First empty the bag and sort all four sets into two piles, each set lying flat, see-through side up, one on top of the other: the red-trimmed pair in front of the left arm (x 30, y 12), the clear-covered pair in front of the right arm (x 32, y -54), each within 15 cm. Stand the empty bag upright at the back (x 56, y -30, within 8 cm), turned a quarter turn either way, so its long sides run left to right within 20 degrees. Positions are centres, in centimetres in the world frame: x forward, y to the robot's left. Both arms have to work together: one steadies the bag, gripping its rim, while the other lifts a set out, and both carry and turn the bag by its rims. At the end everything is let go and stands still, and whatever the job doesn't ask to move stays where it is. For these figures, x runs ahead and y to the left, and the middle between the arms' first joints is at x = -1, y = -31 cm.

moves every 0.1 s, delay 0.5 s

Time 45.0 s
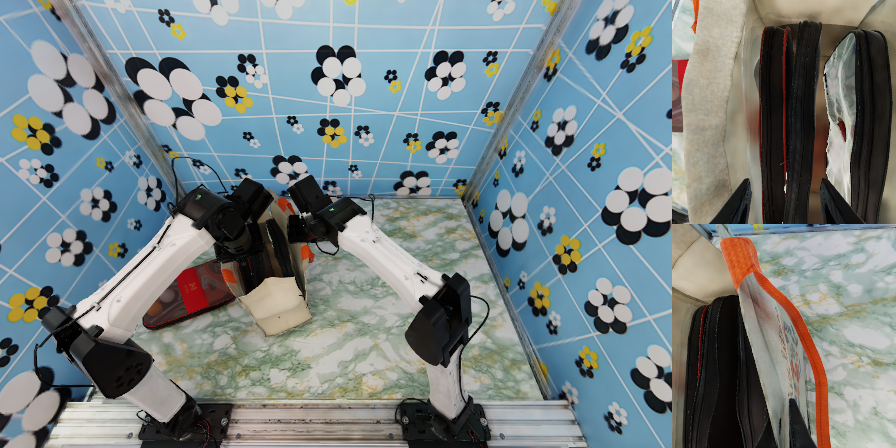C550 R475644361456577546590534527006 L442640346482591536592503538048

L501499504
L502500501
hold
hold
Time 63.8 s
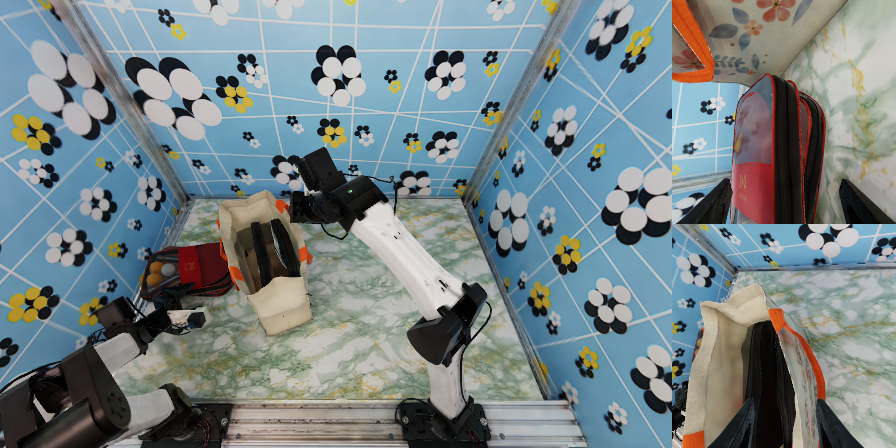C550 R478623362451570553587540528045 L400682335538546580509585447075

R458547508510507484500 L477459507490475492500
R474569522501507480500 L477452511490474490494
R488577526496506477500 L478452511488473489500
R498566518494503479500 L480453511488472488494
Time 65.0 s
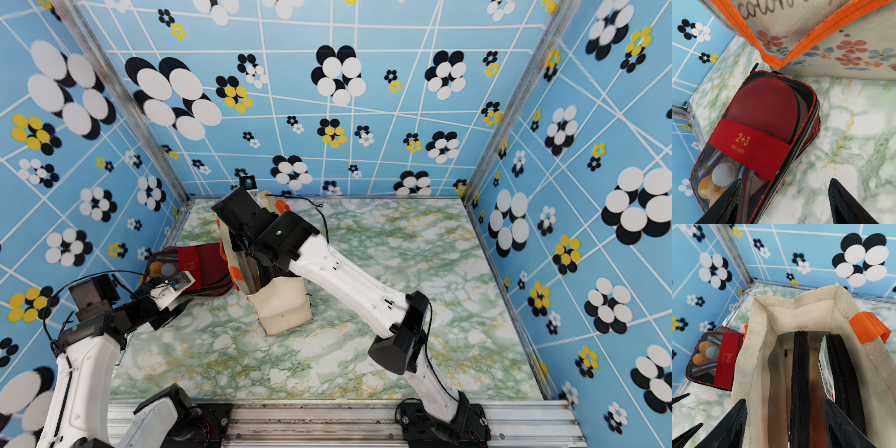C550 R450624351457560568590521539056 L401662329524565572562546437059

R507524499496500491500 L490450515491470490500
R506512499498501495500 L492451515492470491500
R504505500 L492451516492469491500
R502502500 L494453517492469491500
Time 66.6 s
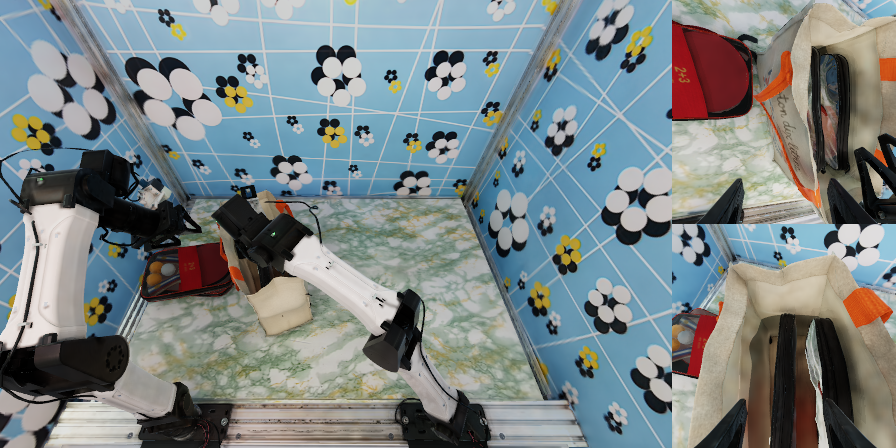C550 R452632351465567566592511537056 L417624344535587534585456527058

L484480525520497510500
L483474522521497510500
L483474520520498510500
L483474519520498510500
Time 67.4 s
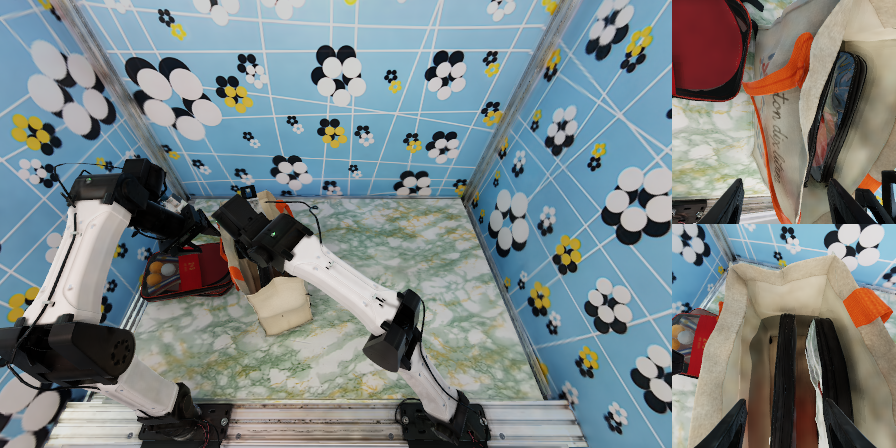C550 R452632351465567566592511537056 L423634347538589525576454546058

L494496514506500503500
L497499509503501502500
L499501506
L500502503
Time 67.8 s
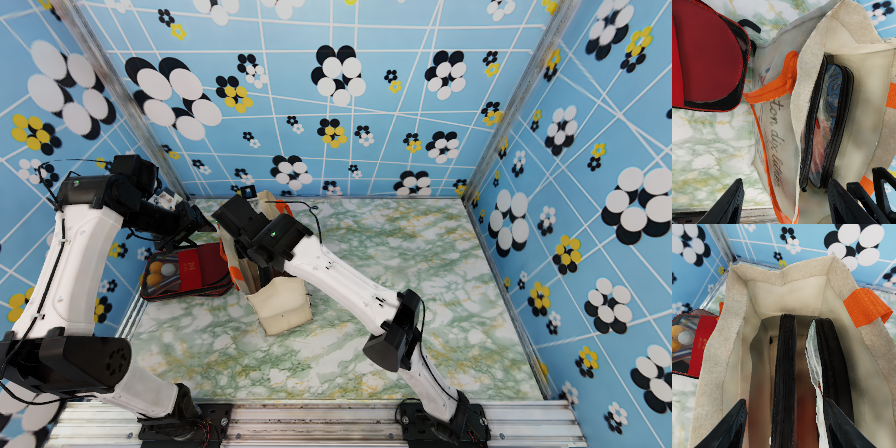C550 R452632351465567566592511537056 L421630348534588533578454542058

L501503502
L501504500
L501503499
L501502499
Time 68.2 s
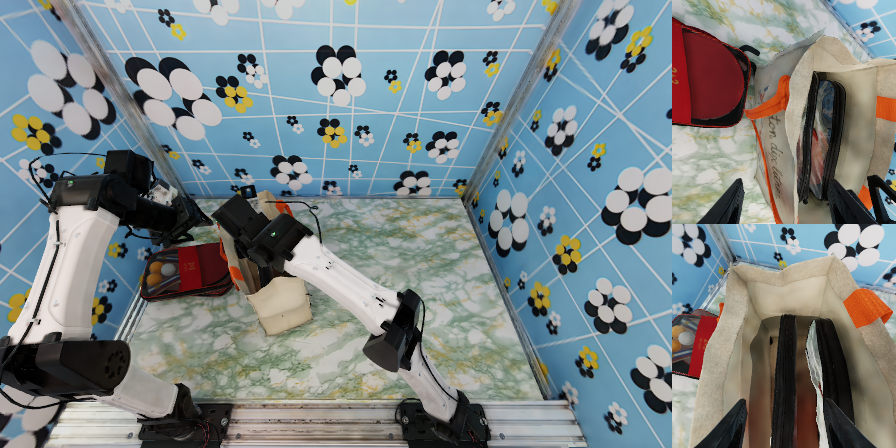C550 R452632351465567566592511537056 L419627351529586541580454539058

L501502499
L501501499
L501501499
L501501499
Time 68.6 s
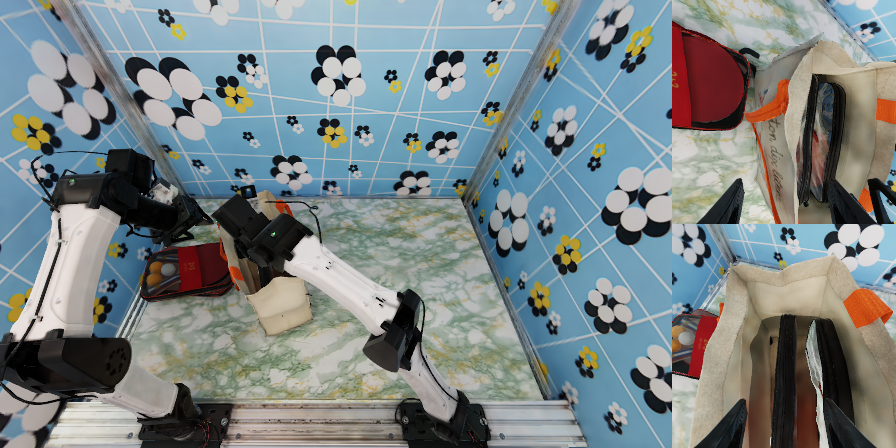C550 R452632351465567566592511537056 L419628352529586541580455538058

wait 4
L507499494500498499500
L513496490500496499500
L517504492500495499500
L519509495502494500500
L513518503503494501500
L508523512504494501500
L506523517505495501500
L506521518506495501500
R495505496500502500500 L505514517506496501500
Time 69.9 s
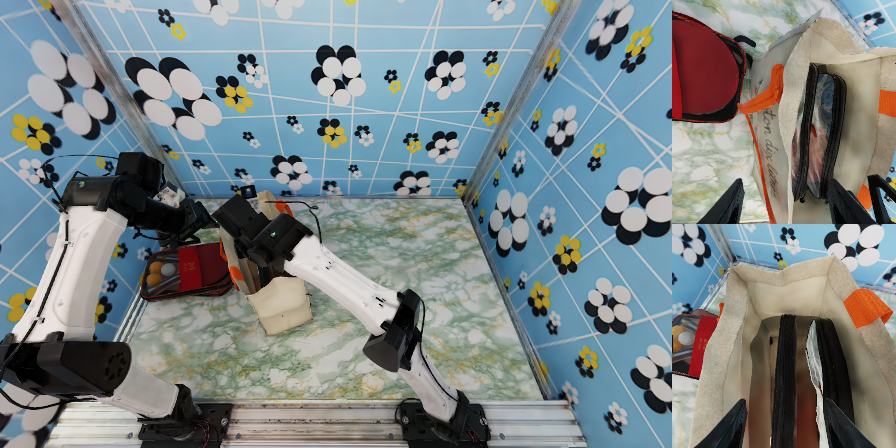C550 R452632351465567566592511537056 L424630350530587538580455540058

R491510491500504500500 L505509515506497501500
R492521494498504497500 L501502512506497501495
R492534496496503494500 L499501508505497501495
R495546501493502490500 L494500503503497501490
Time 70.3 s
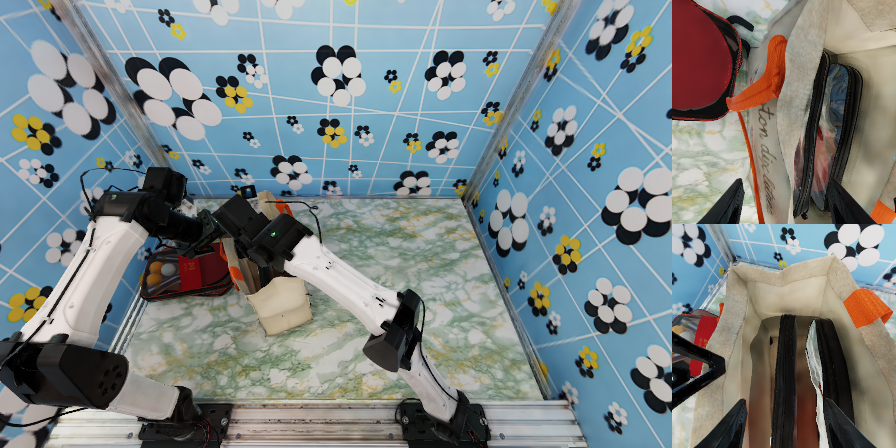C550 R452632351465567566592511537056 L428640351529588536579456542058

R499550504491501487500 L490500499503497501490
R501549504491501487500 L486499496502497501490
R503546502492500489500 L483499493502498501490
R506543500493500491500 L486495495503498501490
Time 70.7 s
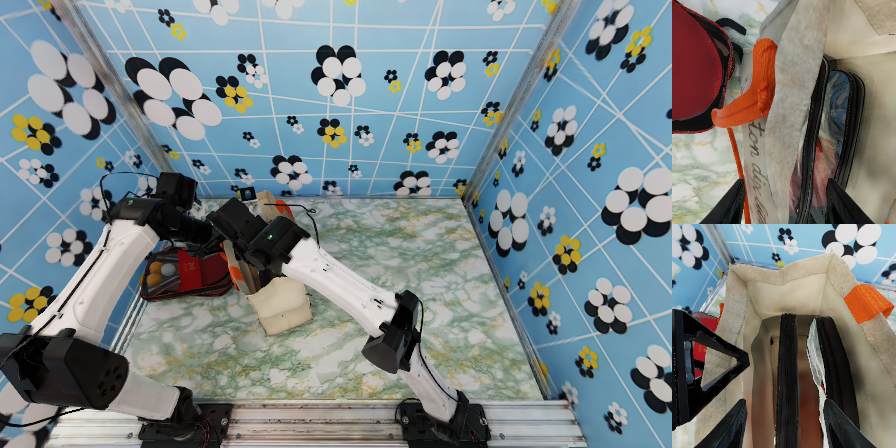C550 R452632350466566567593512535056 L431643354529587539579455541056

R505538501495500494500 L492495495503499501490
R501528501497500498500 L497495496503500500490
R498515502 L498496496503500500490
R496503503502500505500 L498496496502500500490
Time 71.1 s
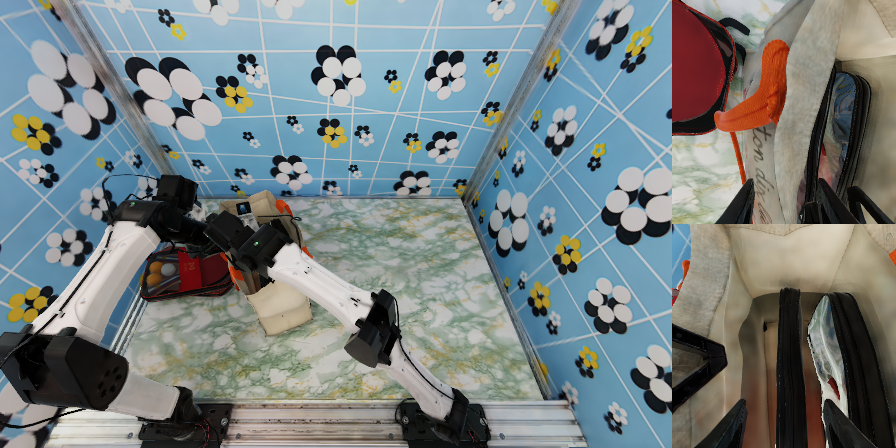C550 R448649351475575562594504533056 L429645354529587539579455543041

R496497504502500506500 L497496496502500501490
R497495504502500505495 L497496497502500501490
R498495503501500503495 L497498498501499501492
R500496502500500501491 L498499499501499500493
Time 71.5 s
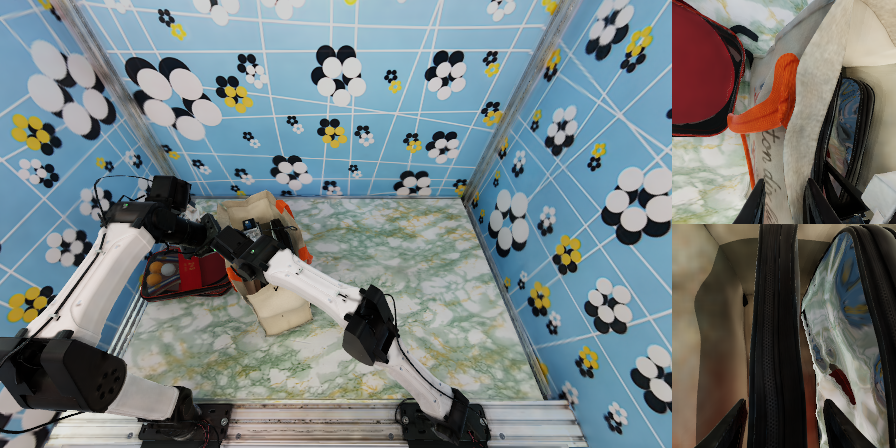C550 R450665351484581556594496533056 L427645354528587540578455543026

R502496501500500501494 L499499499500499500494
R501496501 L499499499500499500495
R502496501 L499499499500499500505
R502496501
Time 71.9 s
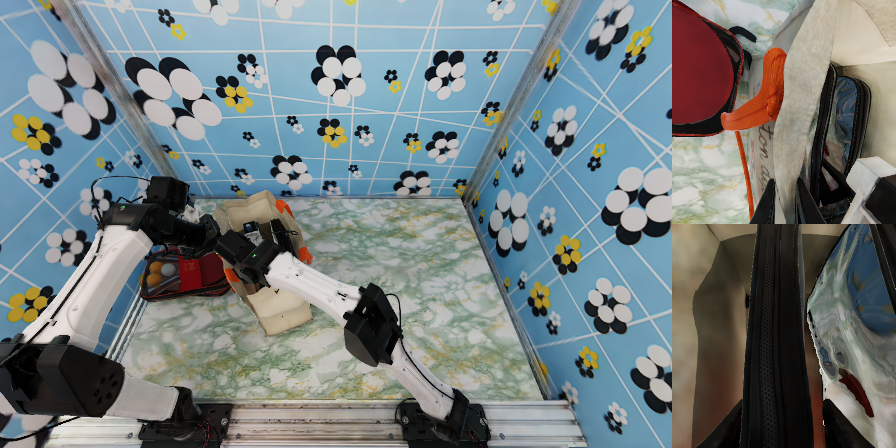C550 R449667352481580557594499533053 L427644353528586542579454542014

R502497501
R501497500500499500495
R500497499500499500495
R500497498500499500490
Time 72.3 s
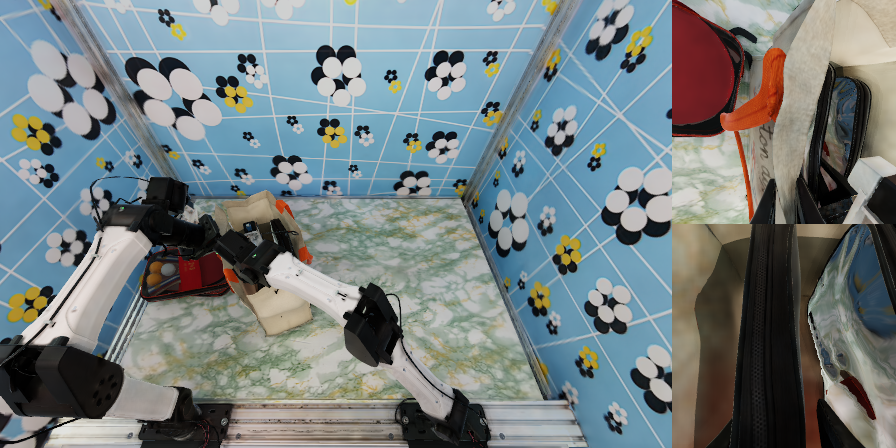C550 R449667352480579558594499533046 L427644353528586542578454542013

R500497498500499500490
R500498498500500500490
R500499499500500500490
R501499499500500500490
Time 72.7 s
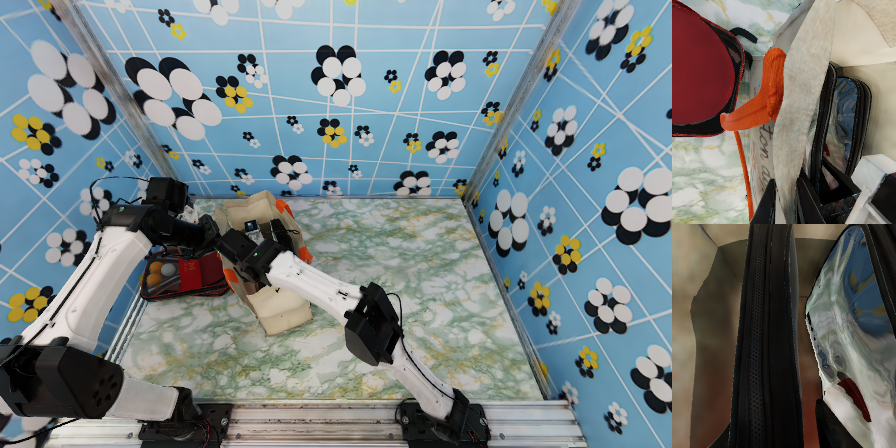C550 R449667352481579558595500532043 L426644353528586542578454542013

R501500499500500499490
R501500499500501499490
R502500500500501499490
R502500501500501499490
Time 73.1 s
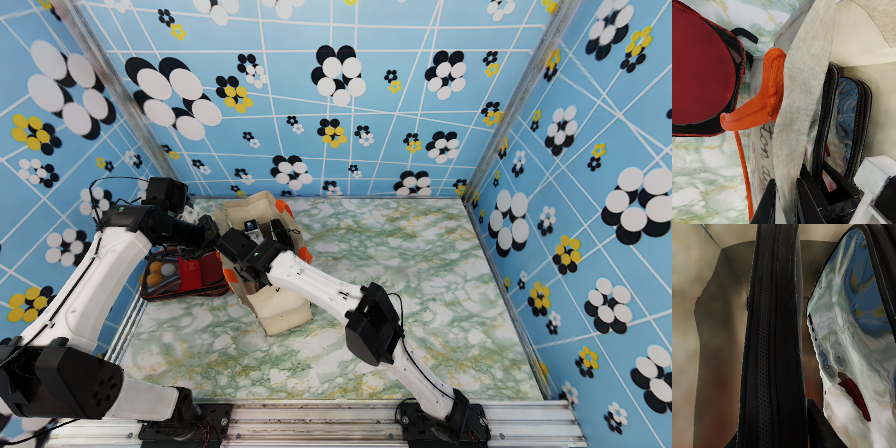C550 R449666352479579557594500533030 L426644353528586542579454542013

R502500501500501499491
R502500500500500499491
R501500500500500499495
R501500501500500499495
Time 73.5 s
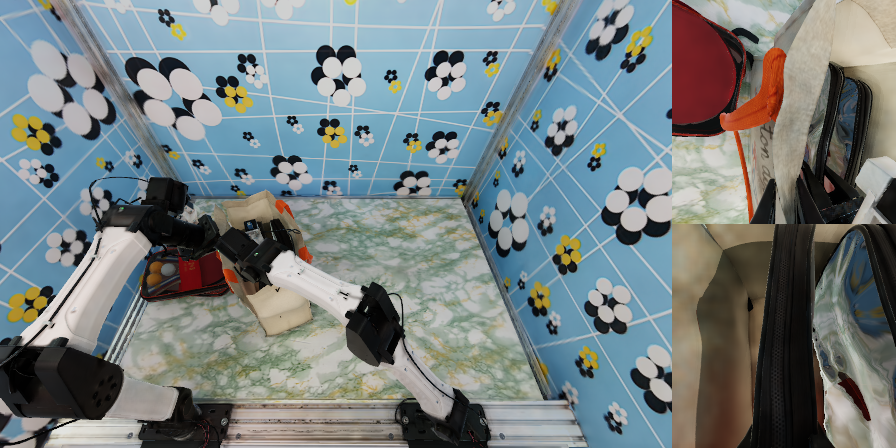C550 R449666352479579557594501533020 L426644353527586542578455542013

R501500500500500499495
R500500501501500500505
R498500502
R498500502
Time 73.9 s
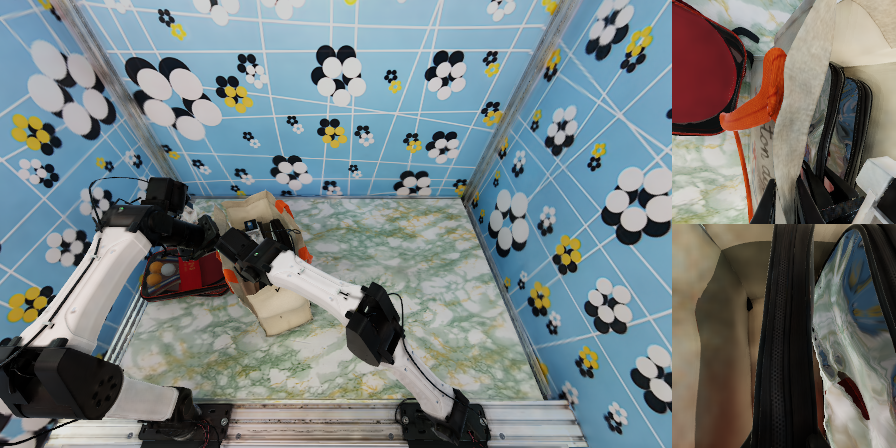C550 R449666352479579557594501533018 L426644352527587542578455543013

R498500502
R498500502
R498500502
R498500502
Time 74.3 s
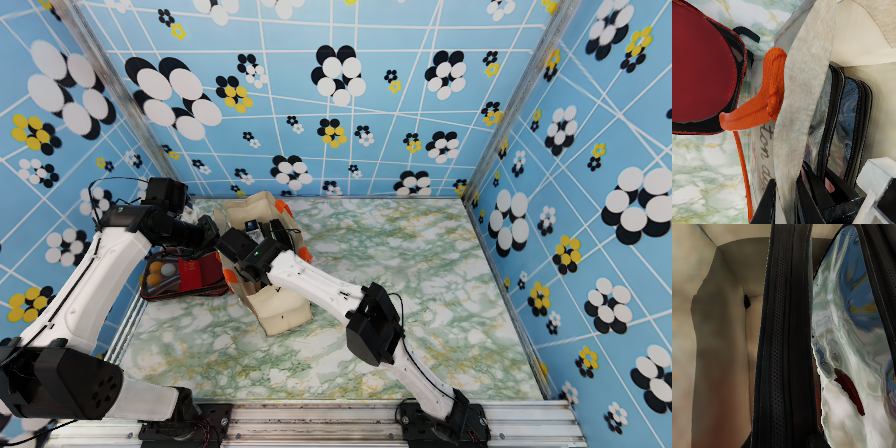C550 R450666352480580557594500533018 L426644352527587542578455543013

R498500502
R499500502
R499500502
R498500502
R498500502
R498500502
R499500502
R499500502
R498500501
R498500501
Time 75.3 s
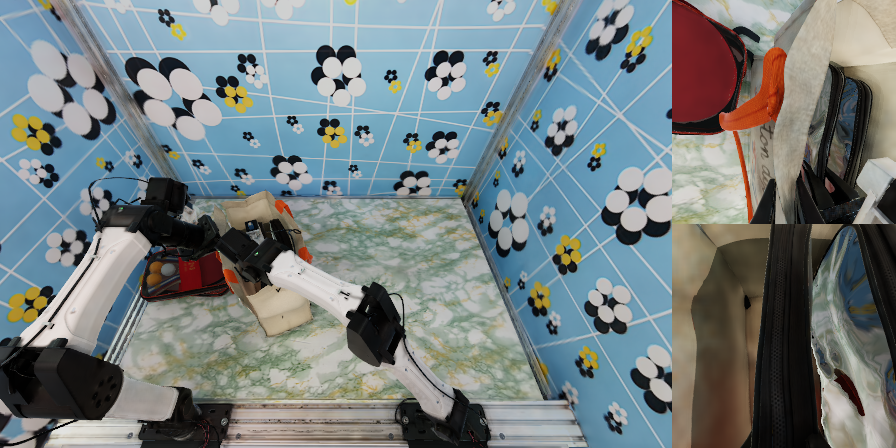C550 R450666352480580557594500533018 L426644352527587542578455543013

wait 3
R499495501500500500490
R499490501
R501478501499501502490
R504465501499501505490
R512449499497501510490
R517437500495502515490
R521425501494502520490
R524408500495503526490
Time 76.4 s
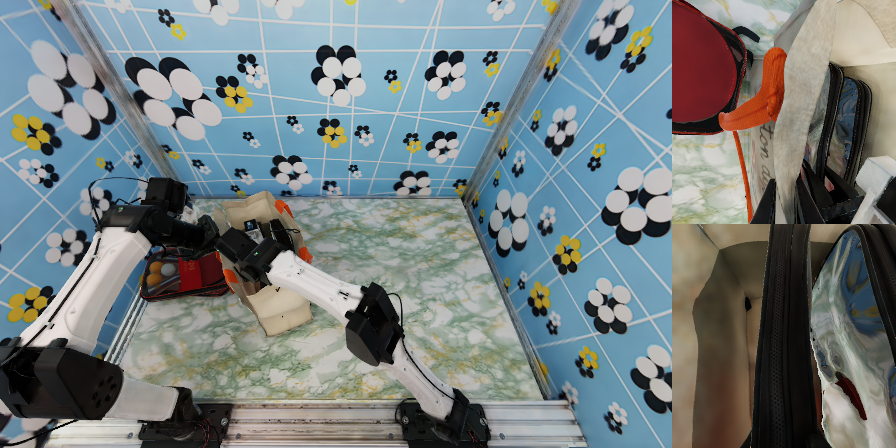C550 R449666352480579557594500533018 L426644352527587542578454543013

R525396499496503530490
R525391497497503533490
R526396493496502534490
R527403490494502534490
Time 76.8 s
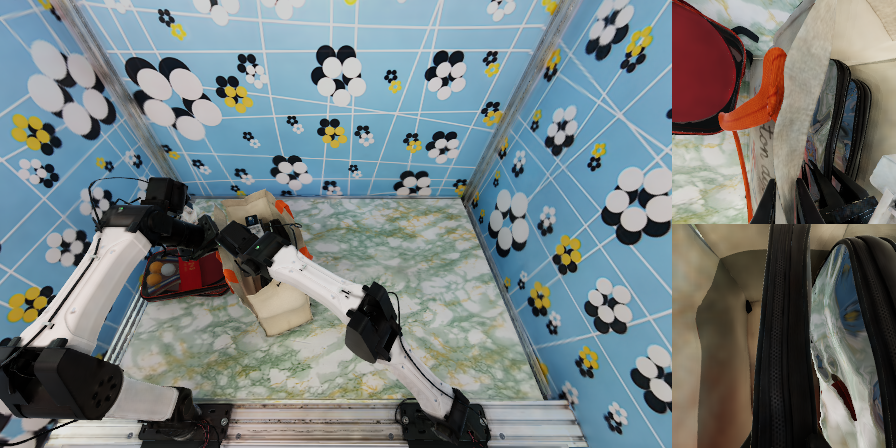C550 R450663354479581554594503533018 L426644352528586542578454543013

R533407489493502536490
R537409488492502537490
R543411485491502538490
R545409484492502539490
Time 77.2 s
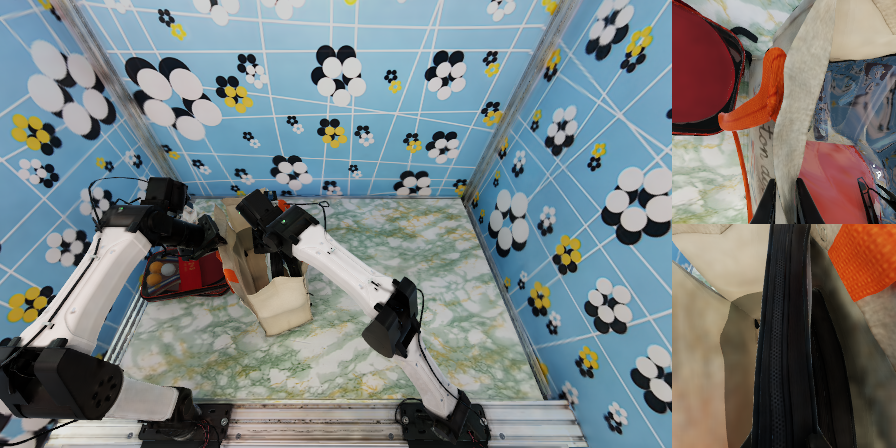C550 R458644357465578552593523527018 L426644353528586542578454542013

R552419483493501538490
R556429481493501536490
R560448480494500532490
R558462479495500530490
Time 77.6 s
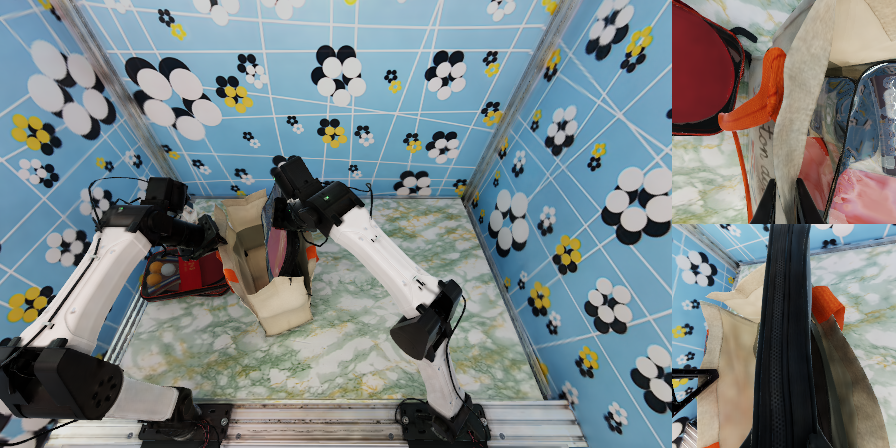C550 R470625359449570550585548519019 L426644353528586542578454542013

R552477476497497527490
R546482474500495526490
R541487475504494525490
R538490475506494524490
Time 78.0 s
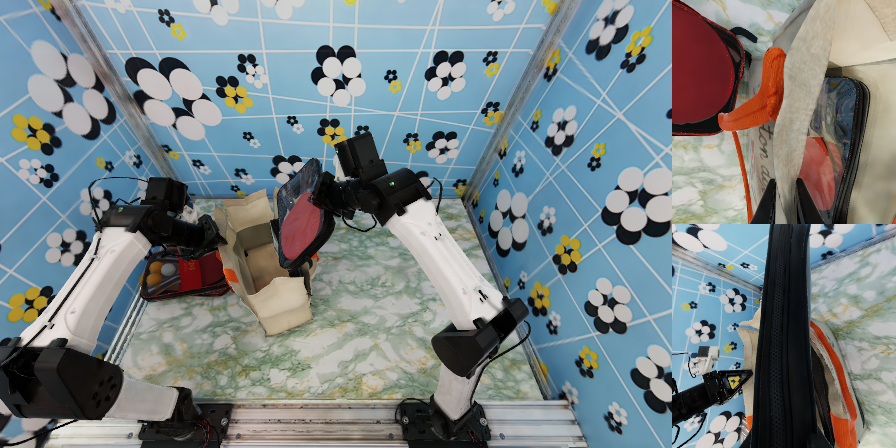C550 R491610360437559551570571504019 L426644353528586542578454542013

R533496475509494522490
R529501476511494520490
R524508476512493518490
R522511478513493516490
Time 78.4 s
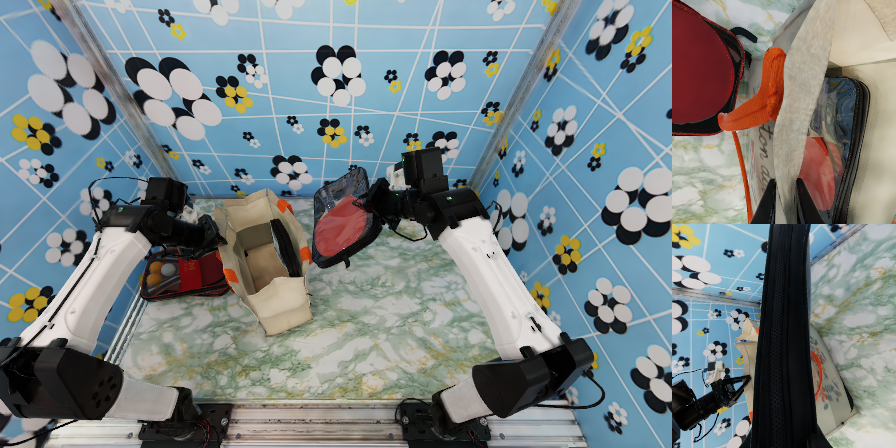C550 R516616360435554553558581488019 L426644353528586542578454542013

R520514479515494514490
R518516480516494513490
R517517481517494512490
R517517483518493511490
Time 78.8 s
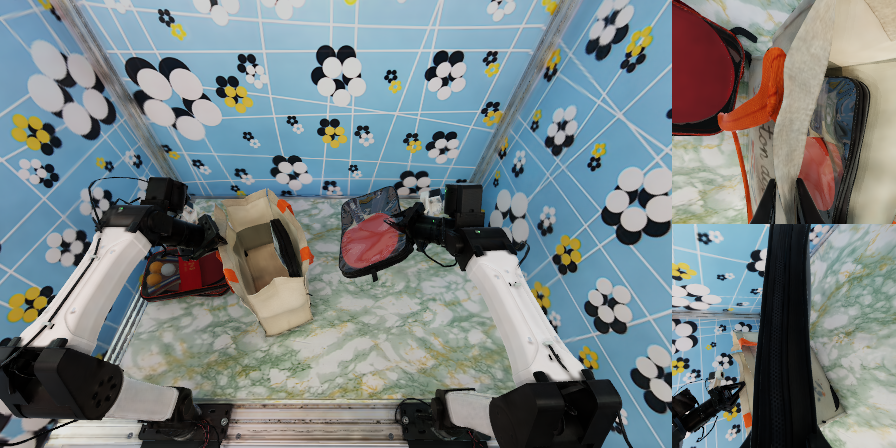C550 R534629356435548559546587481018 L426644353528586542578454542013

R516517483519493509490
R515519484519493508490
R511522486518493507490
R509523486516492507490
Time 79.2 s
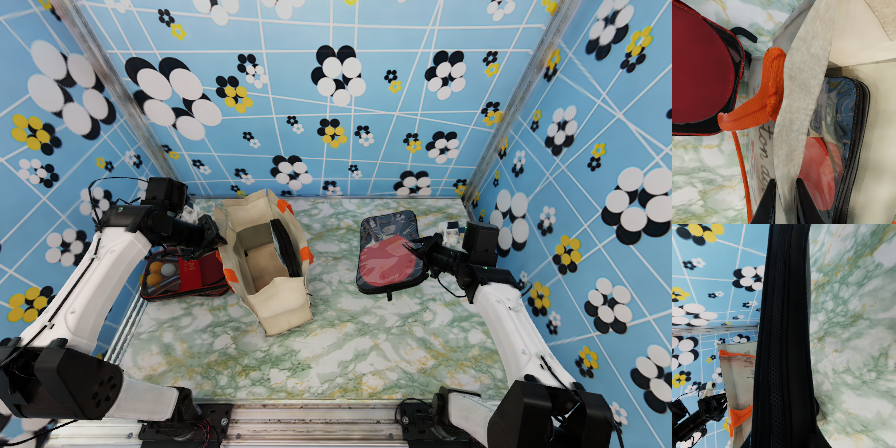C550 R546646353437543564538590477018 L426644353528586542578454542013

R505518488516491506490
R502512491517491504490
R496506494517489503490
R491502495516488503490
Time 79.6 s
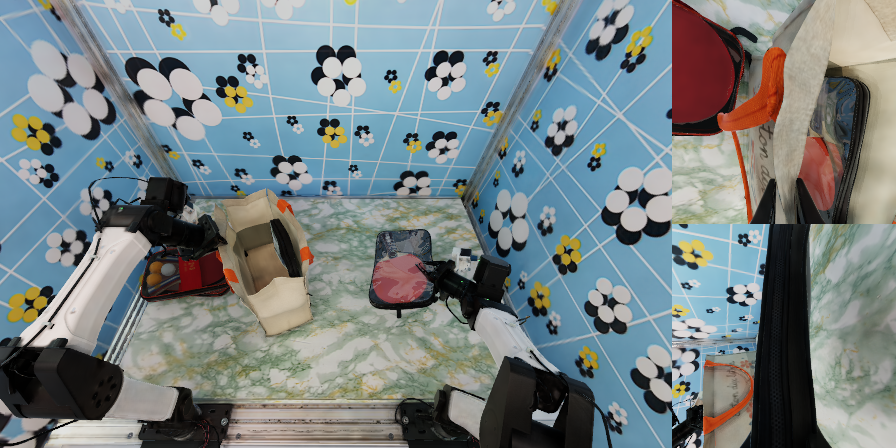C550 R558664348441536572531593479018 L426644353528586542578454542013

R489502496512489503490
R488504494508490503490
R488504493505491504490
R488505492503492505490
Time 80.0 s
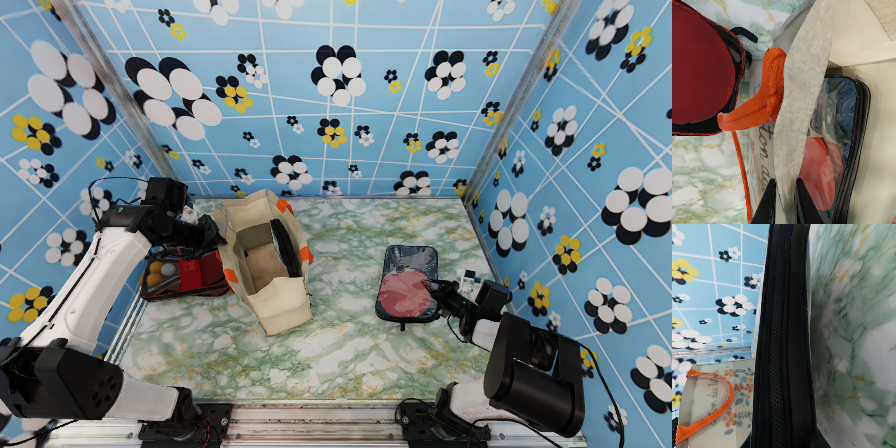C550 R565682345445532577527594480018 L426644352528586542578454542013

R488503491501492506490
R488502491500493504490
R489500491500493503490
R489500491499493503490
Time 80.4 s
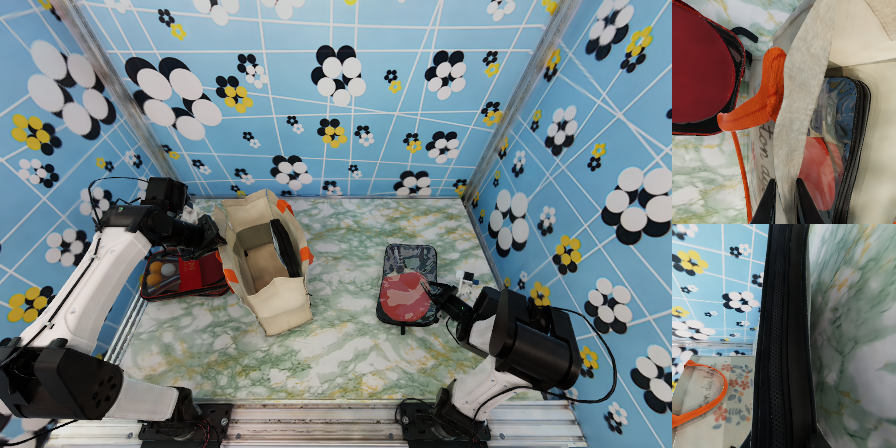C550 R566686346443525578529595491018 L426644352528586542578454542013

R489500491499493503490
R489500491499493503490
R489500491499493503490
R489501491499493503490
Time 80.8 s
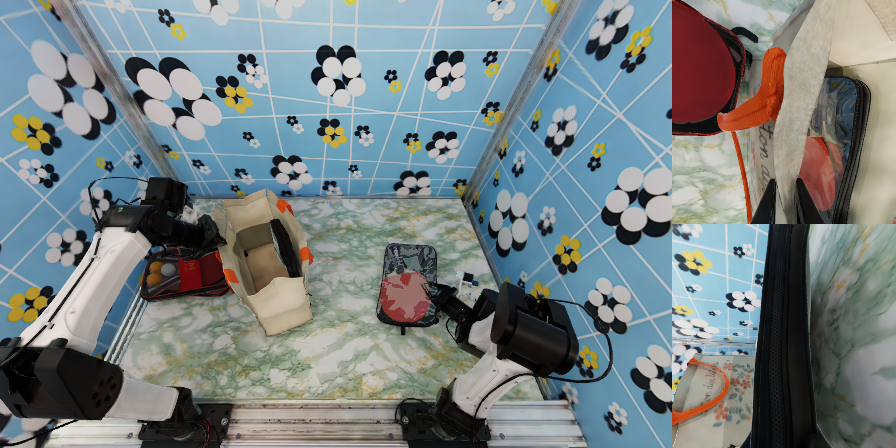C550 R566687346442522578527596493018 L426644352528586542578454542013

R489501492499494503490
R491500494499495503490
R494500496499497502490
R496499497
R497499499
hold
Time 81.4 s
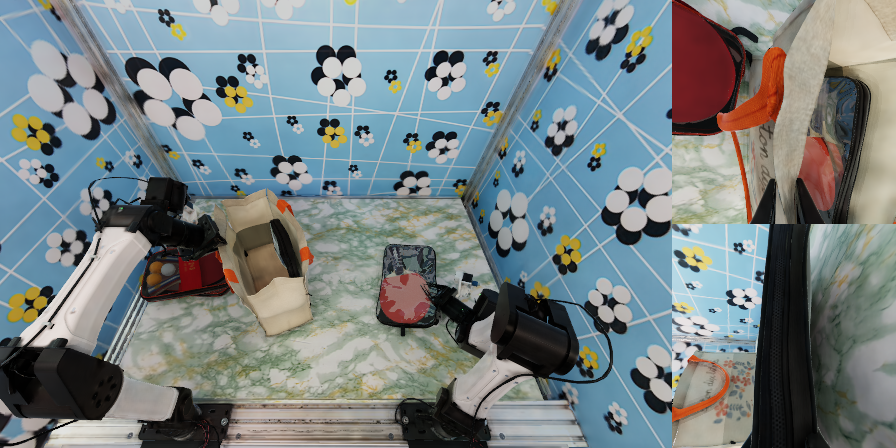C550 R565687345440522577527596493017 L426644352528586542578454542013

hold
hold
R501499502
R502499502
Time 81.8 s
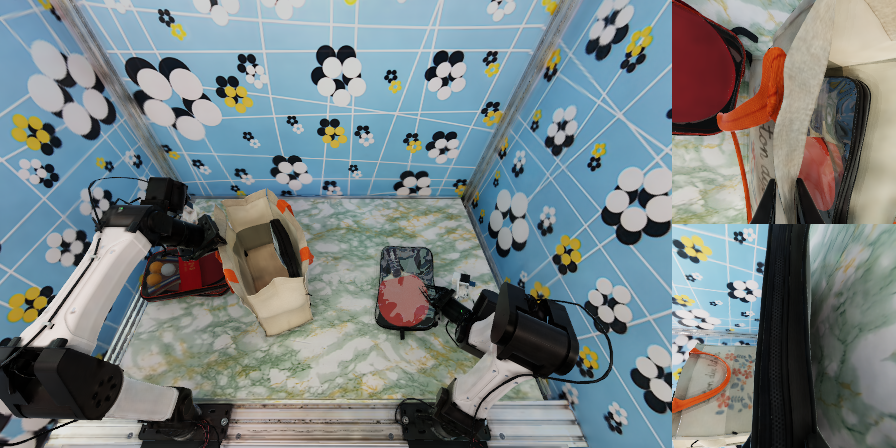C550 R564687344437522575526596494017 L426644352528586542578454542013

R502499502
R502499502
R502499502
R500497502498501498522
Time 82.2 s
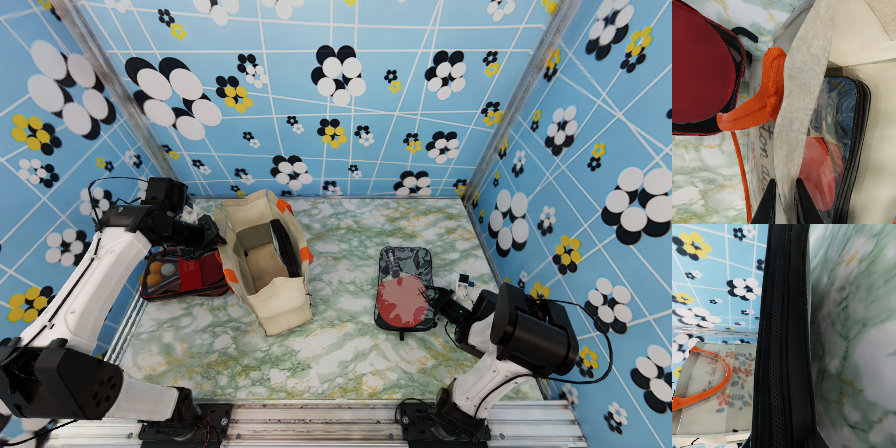C550 R563687343436522574526596494017 L426644352528586542578454542013

R499496503496501495522
R500497504493501492533
R504499506491501488517
R510505507488502486524
R514510505486502485516
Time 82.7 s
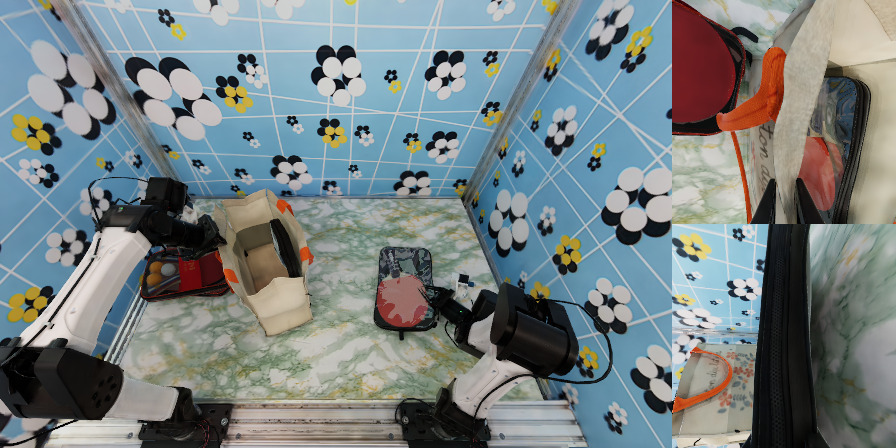C550 R563687343436522574525597493019 L426644352528586542578454542013

R520512502485502486514
R523511498485502487506
R530508495490501490500
R535506492494501492500
